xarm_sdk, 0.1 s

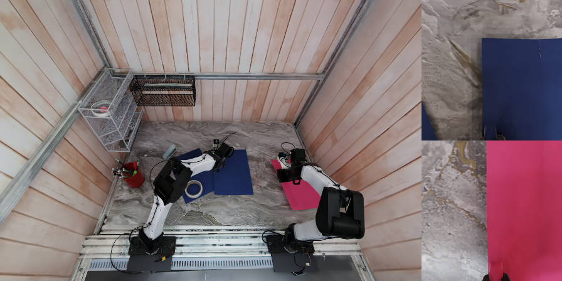R 308 -336 50, 33 5 -94, 14 -99 0, 8. L 432 19 32, 61 3 -79, 0 -100 -4, 8. Camera -115 51 892, 63 -1 -78, -1 -100 0
right.set_servo_cartesian([307.8, -336.2, 50.4, -180.0, -19.4, 7.8])
right.set_gripper_position(74)
left.set_servo_cartesian([432.0, 18.9, 32.4, -177.0, -37.3, -2.0])
left.set_gripper_position(76)

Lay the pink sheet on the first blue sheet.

right.set_gripper_position(0)
left.set_servo_cartesian([432.2, 18.7, 32.8, -177.0, -37.4, -1.9])
left.set_gripper_position(281)
